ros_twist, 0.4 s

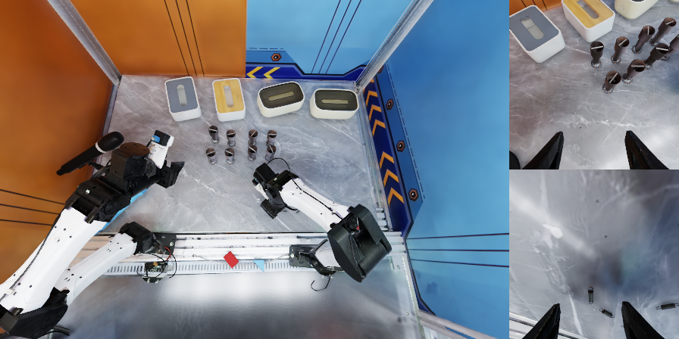R 170 -146 28, -7 -8 -99, 75 -66 0, 59. L 242 206 215, 66 -24 -71, -34 -94 1, 60. Camera 15 -35 849, 34 -2 -94, 9 -99 5

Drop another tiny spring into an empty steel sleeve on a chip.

right_twist: {linear: {x: -0.001, y: 0.001, z: -0.014}, angular: {x: 0.00, y: 0.00, z: 0.00}}
right_gripper: {position: 0.020}
left_twist: {linear: {x: 0.000, y: 0.000, z: 0.000}, angular: {x: 0.00, y: 0.00, z: 0.00}}
left_gripper: {position: 0.060}
